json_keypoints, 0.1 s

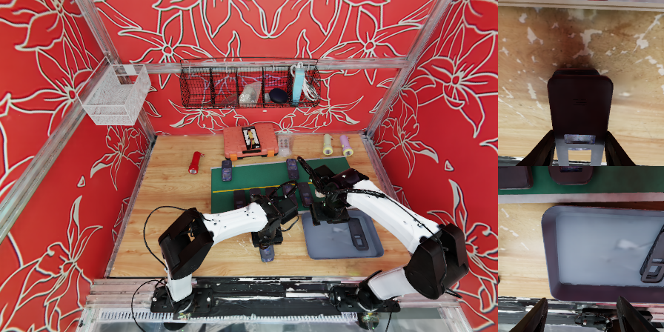R 222 -184 122, -2 -1 -100, 8 -100 1, 68. L 179 17 48, 1 -2 -100, 11 -99 3, 47. Camera -99 63 864, 61 2 -79, 0 -100 -2
{"right": {"points": [224.2, -183.1, 241.7, 218.3, -140.1, 121.4, 225.5, -228.2, 122.1]}, "left": {"points": [178.1, 20.3, 167.6, 182.6, -15.8, 48.5, 175.1, 50.5, 46.8]}}

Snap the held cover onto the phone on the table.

{"right": {"points": [224.2, -183.1, 241.7, 218.2, -139.6, 121.4, 225.5, -228.7, 122.1]}, "left": {"points": [176.4, 24.0, 165.3, 177.6, 13.2, 45.3, 174.7, 35.3, 45.4]}}
